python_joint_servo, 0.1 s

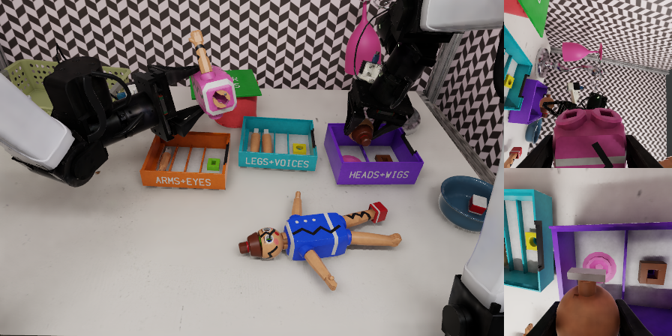R joints 0 109 89 -58 -12 3, 406 -267 94, 18 20 -96, -1 -98 -20, 48. L joints -25 103 39 69 28 -104, 387 38 188, 60 -80 6, 13 18 98, 60. Camera -157 -24 480, 76 -5 -65, -4 -100 3
right.servo_j([0.005, 1.905, 1.548, -1.005, -0.205, 0.054])
right.gripper.move(0.048)
left.servo_j([-0.437, 1.800, 0.679, 1.202, 0.488, -1.810])
left.gripper.move(0.060)

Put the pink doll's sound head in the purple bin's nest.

right.servo_j([0.005, 1.912, 1.543, -0.985, -0.208, 0.047])
right.gripper.move(0.005)
left.gripper.move(0.020)
